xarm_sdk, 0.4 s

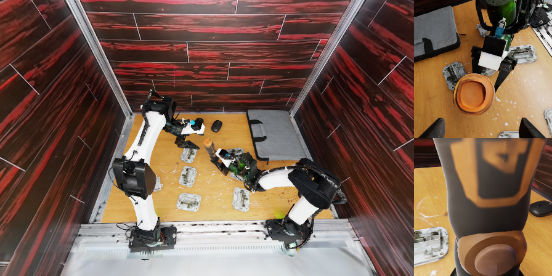R 313 8 126, 62 75 -23, 78 -60 17, 40. L 317 87 275, -16 -79 -59, -94 31 -16, 63. Camera -109 90 862, 60 -5 -80, -7 -100 1
right.set_servo_cartesian([312.9, 8.3, 126.2, 143.2, -73.1, 88.2])
right.set_gripper_position(377)
left.set_servo_cartesian([316.6, 86.5, 275.1, -164.9, -52.1, -120.2])
left.set_gripper_position(594)

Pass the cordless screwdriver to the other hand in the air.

right.set_servo_cartesian([297.1, 6.5, 112.2, 193.3, -75.5, 50.6])
right.set_gripper_position(3)
left.set_servo_cartesian([322.8, 75.6, 265.0, -195.5, -70.4, -86.0])
left.set_gripper_position(604)
